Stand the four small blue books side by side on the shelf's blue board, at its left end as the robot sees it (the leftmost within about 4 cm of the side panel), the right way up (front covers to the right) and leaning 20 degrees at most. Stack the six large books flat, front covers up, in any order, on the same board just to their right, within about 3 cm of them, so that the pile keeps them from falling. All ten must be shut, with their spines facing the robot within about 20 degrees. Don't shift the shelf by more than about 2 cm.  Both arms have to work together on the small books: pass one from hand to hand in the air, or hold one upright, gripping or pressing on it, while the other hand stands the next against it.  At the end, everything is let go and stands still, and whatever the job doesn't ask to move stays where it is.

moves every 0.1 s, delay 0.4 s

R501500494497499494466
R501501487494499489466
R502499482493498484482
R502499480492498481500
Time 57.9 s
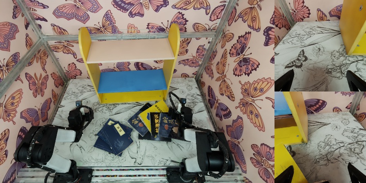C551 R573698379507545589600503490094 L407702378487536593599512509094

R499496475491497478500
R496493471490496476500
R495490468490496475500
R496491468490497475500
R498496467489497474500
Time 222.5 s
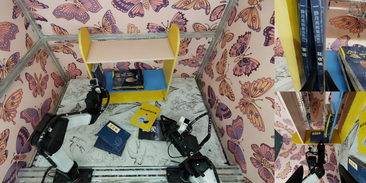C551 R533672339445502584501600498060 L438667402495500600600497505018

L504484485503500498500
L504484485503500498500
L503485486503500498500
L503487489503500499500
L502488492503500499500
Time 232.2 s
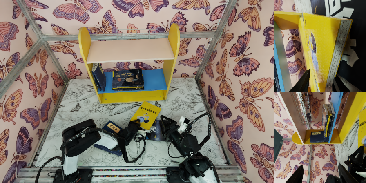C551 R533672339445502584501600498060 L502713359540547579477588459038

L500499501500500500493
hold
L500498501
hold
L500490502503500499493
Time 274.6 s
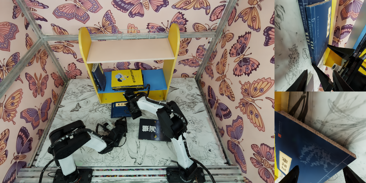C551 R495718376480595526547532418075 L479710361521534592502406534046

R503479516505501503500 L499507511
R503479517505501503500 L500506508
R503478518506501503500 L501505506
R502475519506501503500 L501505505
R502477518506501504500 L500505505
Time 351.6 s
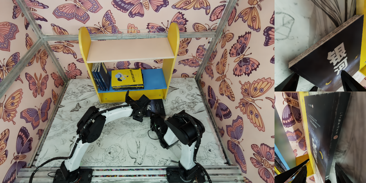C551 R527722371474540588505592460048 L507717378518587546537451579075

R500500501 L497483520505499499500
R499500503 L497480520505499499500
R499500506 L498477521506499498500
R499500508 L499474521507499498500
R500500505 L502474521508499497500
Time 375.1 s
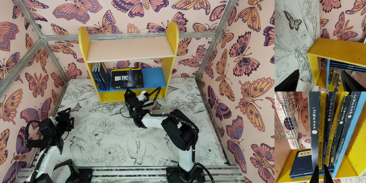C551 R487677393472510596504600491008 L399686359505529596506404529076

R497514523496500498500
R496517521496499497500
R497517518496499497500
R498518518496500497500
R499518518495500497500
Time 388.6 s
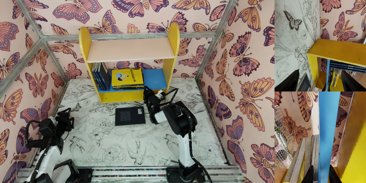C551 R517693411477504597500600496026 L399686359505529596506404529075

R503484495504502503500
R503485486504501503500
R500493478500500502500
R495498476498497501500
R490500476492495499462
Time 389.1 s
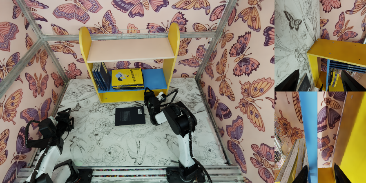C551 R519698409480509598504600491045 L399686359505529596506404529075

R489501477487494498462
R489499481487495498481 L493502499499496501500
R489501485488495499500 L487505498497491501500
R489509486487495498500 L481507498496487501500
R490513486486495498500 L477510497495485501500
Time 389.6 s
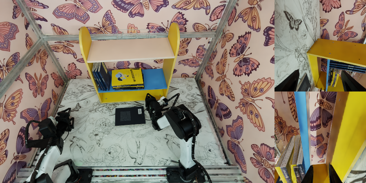C551 R521701398479520596509598482006 L399686359505529596506404529075

R489510483485495498500 L496512503491490500460
R488507481484494498500 L516515510488495498460
R488505482485494499500 L526514514487499498460
R488505483485494499500 L528510516486499498470
R487504484485495499500 L526508517486498499480
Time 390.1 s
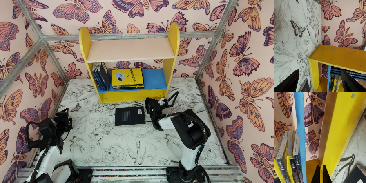C551 R520702392478535591516593468005 L393688358492532594505406533056

R485501486486495499500 L527509516486498499500
R484496486486495499500 L528513515485498499500
R485496485486495499500 L528515514484498499500
R487496485486496500500 L527513514485498499500
R488498484485496499500 L528514514484498500500
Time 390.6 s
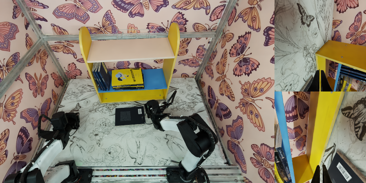C551 R519706383476554581525584451005 L409694364500549587506413549004

R487499483484496499500 L530515513482499500500
R487497484486496499500 L528515511483499501500
R487497482485496499500 L528517510482499501500
R488498481484496499500 L530520508481499501500
R489496484486496499500 L527519506482499502500
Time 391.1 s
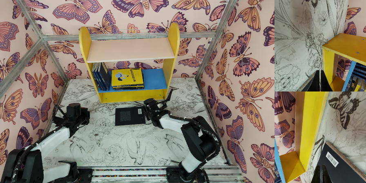C551 R518707376477569569532572439005 L422699370503565576507424565004

R488498482485496499500 L528519506480499502500
R489501479483496498500 L529520506479499503500
R488501482485497498500 L525518504481499503500
R489504481484497497500 L526519504482499503500
R490508480482497496500 L526520505482499504500
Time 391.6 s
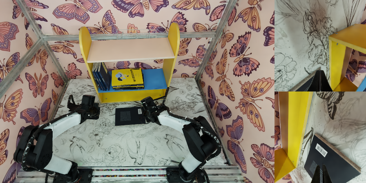C551 R517707369478581555540559430004 L435704377505578562510438578004

R491509480482497496500 L526518509483499504500
R489510478481497496500 L528519510486499504500
R489511476480497495500 L527519508487499504500
R488517474479497495500 L527520507489499504500
R489522473480497495500 L526521507491499504500
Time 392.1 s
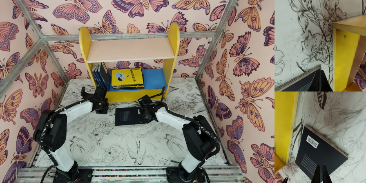C551 R514707363480590540547544424004 L448708386505588548512452587004

R493528474482498495500 L523520505493499504500
R495528477485499495500 L520518505495499504500
R496524481488500496500 L517515505496500503500
R497520487492501498500 L509516500496500503500
R497518490493502499500 L503518496496499504500
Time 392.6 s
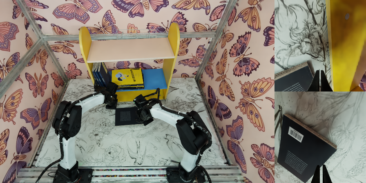C551 R512713355485597520554525420004 L460713394505591542513458590004

R498518492494502499500 L500520493496499504500
R497518494495502500500 L500521493496499503500
R497516494496502500500 L499522493496499503500
R497515494496503500500 L498525490495499504500
R497514494496502500500 L497527488494499504500
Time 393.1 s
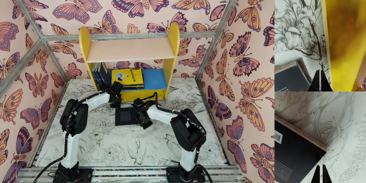C551 R512718352488598514557518420004 L464715397505590542514457589004

R498515494495502499500 L496527487493499505500
R498514494495502499500 L497524488494499504500
R498512494495503499500 L496524487493499505500
R498509495496503499500 L496524487493499505500
R497508495496503500500 L495524486493499505500
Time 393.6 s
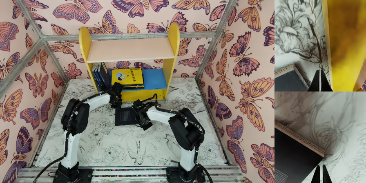C551 R512721352487598513557518420004 L464717398506590543513456589004

R498508495496502500500 L495524486492499505500
R498508495496502500500 L495524485492499505500
R498507495496502499500 L495524485492499505500
R498505496497501500500 L495523485492499505500
R498504496 L494522485492500505500
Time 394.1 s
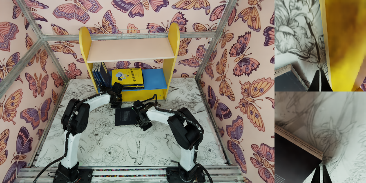C551 R512722352488598512556517419004 L465717398506589544513455588004

R498504496 L493517487493500504500
R498504496 L495507493496500502500
R499504496 L496506494497500502500
R499504496 L496506494497500502500
R499504496 L496506494497500502500
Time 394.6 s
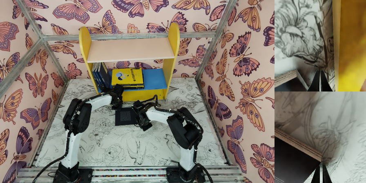C551 R512723351488599512555516418004 L465721396504591541514458590004

R499504496 L496506494497500502500
R499504496 L496506494497500502500
R499504496 L496506494497500502500
R499504496 L496506494497500501500
R499504496 L496506494497500501500
R499504496 L496506494497500501500
R499504496 L497506494497500501500
R499501498 L497503490497500501500
R499498500 L496499487497499501500
R499498502 L497500484497500501500
R498498504 L497500482496502501500
R500498505 L496501479495503501500
R502498506 L495501478494505501500
R504498508 L493501474492507501500
R506498510502499501500 L492501472491508501500
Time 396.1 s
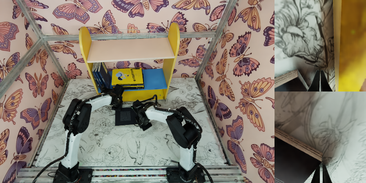C551 R512723351489599510555514418004 L465721396503590543513457589003

R508498513 L489501467489509502500
R510498516503500502500 L488501462488511502500
R512498521503501501500 L487501457487512502500
R514498525505502501500 L486501455487512501500
R514498528505503500500 L488501454488512501500
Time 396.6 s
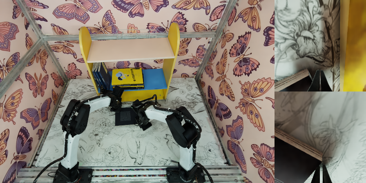C551 R512723351488599508556514418004 L463721392503591541517459589003

R513498530506503500500 L490500454488512501500
R511498531506503499500 L492500453490512501500
R500500500500500500500 L500500500500500500500
R500500500 L500500500500500500500
R501500497 L502499505501500499505
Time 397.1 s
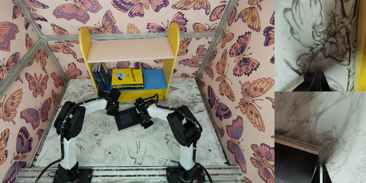C551 R514723355485599507554514417004 L458721382504594535527466590002

R502500498 L503500503
R502500498 L503500504502500498500
R502500498 L503500504
R502500498 L503500504
R503497497 L502497505
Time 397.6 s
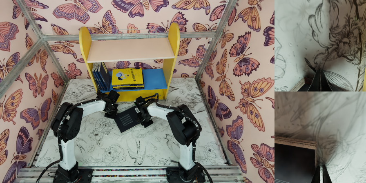C551 R513723356485599507554514417004 L456721378503595532529469591004

R504494495 L502494505
R504494495 L502494505
R504494496 L503494505
R504494496 L503494505
R504494496 L503494505
R504494496 L503494505
R504494496 L503494505
R503494496 L503494505
R502494498 L503494505
R501494501 L504494505
R499495503 L504494505
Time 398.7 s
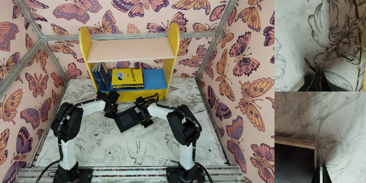C551 R514723355485599507554515417004 L456721378503595532529469591004

R498495504 L503494505
R498496505 L503494505
R498497504 L503494505
R498498504 L504494505
R498498504 L504494505
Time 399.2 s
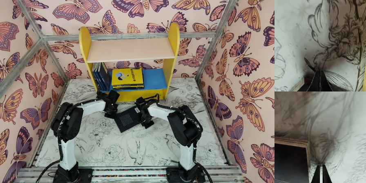C551 R515722353486599505554512417004 L456721378503595532529469591004

R499498504 L503494505
R499498504 L503494505
R498498504 L503494505
R499498503 L504494504
R499498503 L504494505
R499498503 L503494505
R499499502 L503494505
R500499502 L503494505
R500499502 L503494505
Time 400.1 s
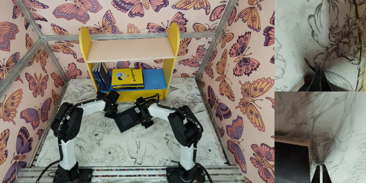C551 R514722354485599506554513417004 L456721378503595532529469591004

L503494505
L504494505
L504494505
L503494505
L503494505
L505494504501500498500
L508493503498498497500
L509493502497498496500
L507493502498498496500
L507493503500499496500
L507492503500499496500
L507492503500500496500
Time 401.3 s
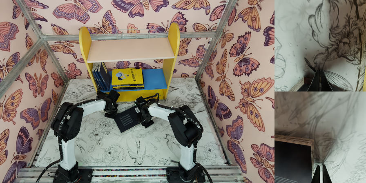C551 R514721354485599507554514417004 L456721378501596529528472592004

L507492503501500496500
L506493503501501496500
L506493503502501496500
L506493503502501496500
L506493504502501497500
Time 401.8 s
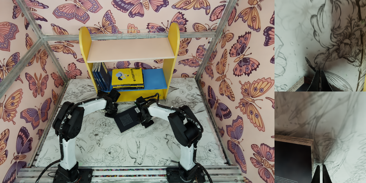C551 R514721354485599507554514417004 L456721378501596528526473593004

L506493504502501497500
L505493504502501497500
L505493505503500497500
L504493505503500498500
L503493506503500498500
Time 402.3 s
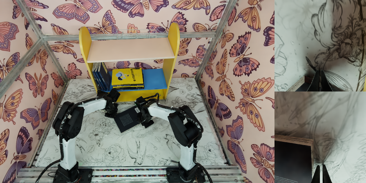C551 R514721354485599507554514417004 L457721378502596527526473593004

L503494505503500499500
L502494505503500499500
L501494505
L501494505
L501494505
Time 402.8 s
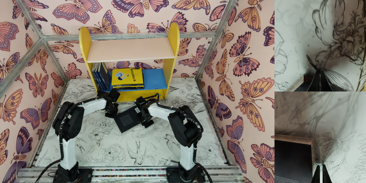C551 R514721354485599507554514417004 L457721377504596526526474593004

L501494505
L501495504
L501494504
L501495504
L500495504
L500496504
L500497503
L500498502
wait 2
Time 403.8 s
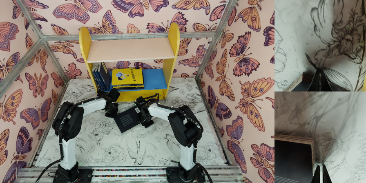C551 R514721354485599507554514417004 L458720378505596527526473593004

hold
R503500502501500499500
R509501507502499497500
R512501509503499496500
R510500507503499497500
R507501505
R503501502
R503501501
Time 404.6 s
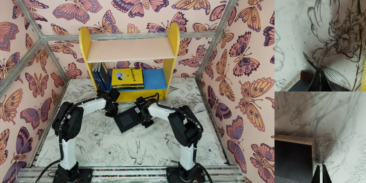C551 R515721355486599508555514418004 L458720378505596528526472592004

R503501501
R503501500
R502502500
R502502499
R502502499
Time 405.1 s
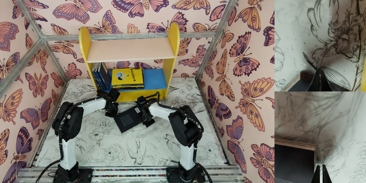C551 R517721357488599510556515418004 L458720379504596528526472592004

R502502498
R502502498
R501502498
R501502498
R501501498
R501501499
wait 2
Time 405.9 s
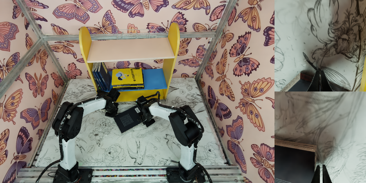C551 R517721357488599510556515418004 L458720379504596528526472592004

hold
R499500502 L502501497
R499500504 L504501495
R499500506 L503502492500502500500
R498500507 L501502489500503500500
R498500509 L497505485499504501500
R498500511500500501500 L495507482498505501500
R498501513500501501500 L495509478497506501500
